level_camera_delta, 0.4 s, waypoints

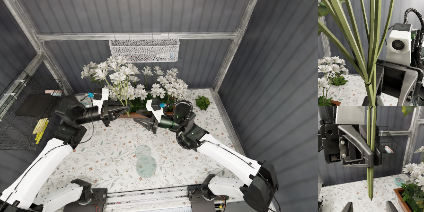R -77 499 348, -98 -4 20, 20 -2 98, 33. L -120 456 357, 97 -6 23, 23 -2 -97, 5. Camera 880, 1 78 63, 100 -2 0

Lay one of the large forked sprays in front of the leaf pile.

R474500509500502497497 L500500500500500500498
